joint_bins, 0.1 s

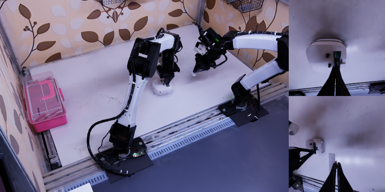R joints 23 58 38 -42 -6 39, 217 -190 103, 40 29 -87, -16 -91 -38, 1. L joints -55 127 107 -71 3 -45, 247 -49 59, -2 -2 -100, -17 -99 3, 0. Camera -621 516 950, 64 -33 -69, -45 -89 0

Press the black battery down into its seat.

128 128 128 128 128 128 0 128 129 128 129 128 128 0
